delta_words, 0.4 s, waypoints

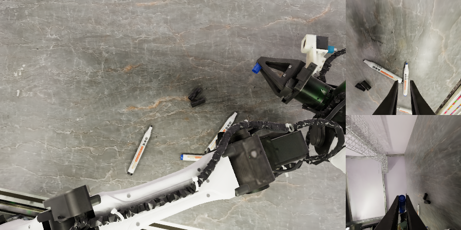R 197 630 190, -81 13 57, 10 99 -9, 13. L 130 683 -4, 8 100 3, -4 3 -100, 22. Camera 748, 1 99 13, 100 -1 0

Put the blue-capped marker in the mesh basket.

R right 0 tipaway 0 close 13 L left 3 down 1 tipleft 1 close 1
